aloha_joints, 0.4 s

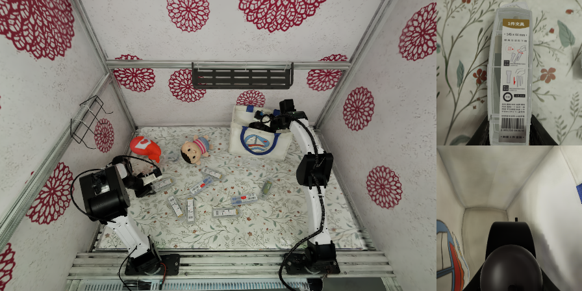R joints 3 147 145 -56 -37 -61, 594 -164 157, 42 61 -67, 91 -31 28, 41. L joints 25 109 61 -41 25 87, 321 378 14, 21 -38 -90, -88 -48 0, 38. Camera -128 59 886, 64 -1 -77, -1 -100 0
[0.442, 1.902, 1.064, -0.714, 0.443, 1.515, 0.41, 0.061, 2.564, 2.532, -0.974, -0.640, -1.073, 0.45]

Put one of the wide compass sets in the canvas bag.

[0.437, 1.906, 1.056, -0.707, 0.431, 1.519, 0.00, 0.076, 2.623, 2.564, -1.101, -0.356, -1.102, 0.00]
